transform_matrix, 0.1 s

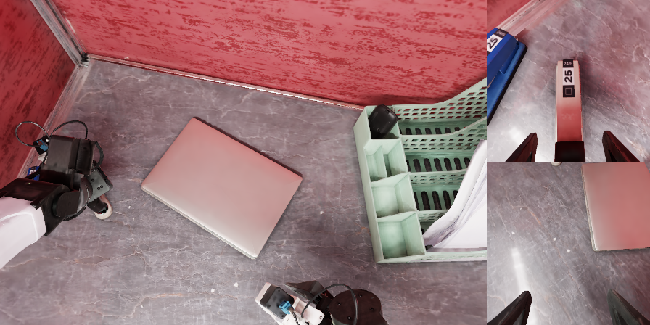R 255 -57 143, 25 65 -72, 93 -37 0, 80. L 401 391 56, 34 37 -86, 76 -65 1, 66. Camera 242 -4 761, 38 10 -92, 23 -97 -1
right matrix: 0.266 0.930 0.252 0.255 0.667 -0.367 0.649 -0.057 0.696 -0.005 -0.718 0.143; gripper: 0.080
left matrix: 0.558 0.758 0.338 0.401 0.659 -0.652 0.375 0.391 0.504 0.014 -0.863 0.056; gripper: 0.066

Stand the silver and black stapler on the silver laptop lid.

left matrix: 0.569 0.755 0.326 0.402 0.658 -0.656 0.370 0.391 0.493 0.004 -0.870 0.039
